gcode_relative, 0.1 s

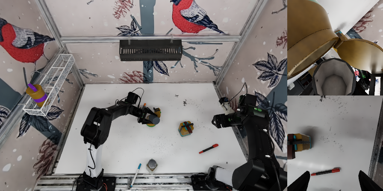R 266 -375 189, 40 8 -91, 17 -99 -1, 80. L 334 -12 109, -20 -90 -38, 63 -41 66, 49. Camera -119 49 883, 64 0 -77, -1 -100 -1

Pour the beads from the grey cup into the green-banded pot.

T1 G91 G1 X0.0 Y0.0 Z0.0 A0.0 B0.0 C0.0 S80.4
T2 G91 G1 X0.0 Y0.0 Z0.0 A0.0 B0.0 C0.0 S38.5
